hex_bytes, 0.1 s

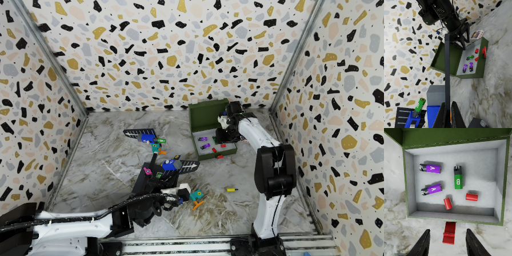R 141 758 556, -25 93 28, 96 19 22, 45. L -62 661 329, 52 13 84, 40 83 -37, 5. Camera 884, 0 77 64, 100 0 0

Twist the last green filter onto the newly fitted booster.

8288208B07CE82479B86B84E7C27F085E81B74AFFF
